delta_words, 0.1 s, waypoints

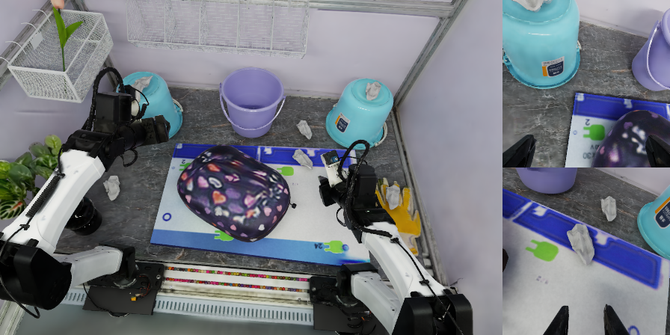R 239 741 432, -20 57 80, 93 -16 34, 31. L -261 628 515, 13 66 74, 98 -22 2, 92. Camera 865, 2 85 53, 100 -2 0

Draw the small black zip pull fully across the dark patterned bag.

R left 30 up 9 near 37 tipnear 8 ccw 11 tipright 2 close 1
